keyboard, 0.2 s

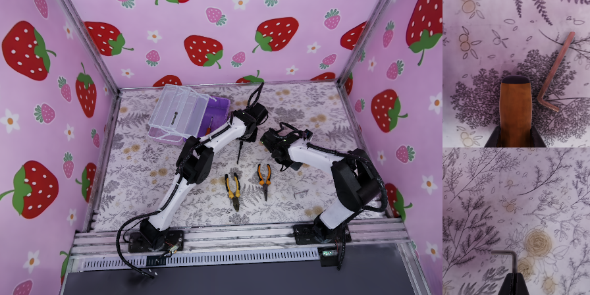R 282 904 469, 50 77 39, 68 -7 -73, 3. L 73 948 598, -2 92 38, 97 10 -20, 23. Camera 971, -2 87 49, 100 3 0

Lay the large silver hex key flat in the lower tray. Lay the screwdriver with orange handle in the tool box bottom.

R> r3 x3 L> s1 x6
